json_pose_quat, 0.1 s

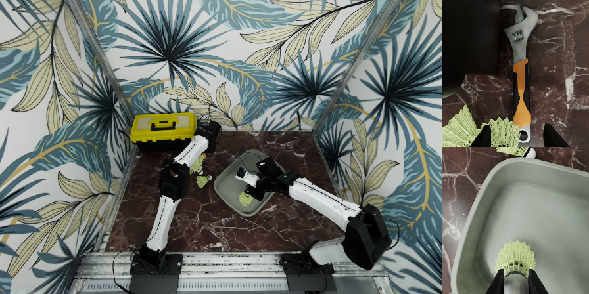R 273 -71 130, 23 49 -84, 90 -44 -1, 23. L 541 140 78, 44 19 -88, 13 -98 -15, 46. Camera -88 63 897, 62 -2 -79, -1 -100 2
{"right": {"position": [0.273, -0.071, 0.130], "rotation": [0.153, -0.815, -0.505, -0.238], "gripper": 0.023}, "left": {"position": [0.541, 0.140, 0.078], "rotation": [0.086, -0.968, -0.044, -0.232], "gripper": 0.046}}

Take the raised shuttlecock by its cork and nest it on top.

{"right": {"position": [0.275, -0.072, 0.119], "rotation": [0.146, -0.821, -0.499, -0.235], "gripper": 0.050}}
